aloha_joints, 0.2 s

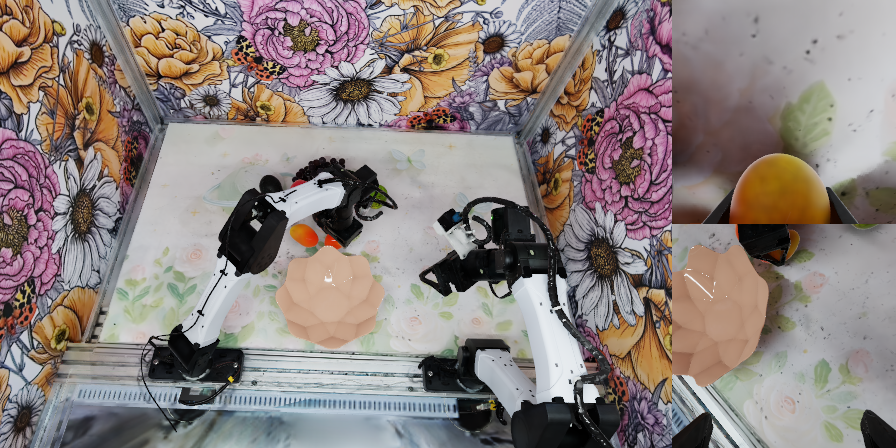R joints 0 52 51 -68 -32 -28, 182 -211 195, 30 54 -79, 62 -74 -27, 91. L joints -42 135 110 -65 0 -1, 334 -1 24, -1 1 -100, -66 -75 0, 51. Camera -193 10 982, 51 0 -86, 4 -100 2
[-0.740, 2.363, 1.925, -1.135, 0.000, -0.018, 0.55, -0.002, 0.913, 0.896, -1.188, -0.552, -0.496, 0.96]

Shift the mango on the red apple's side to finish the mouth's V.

[-0.737, 2.359, 1.905, -1.119, 0.000, -0.006, 0.26, -0.002, 0.913, 0.896, -1.188, -0.552, -0.496, 0.97]
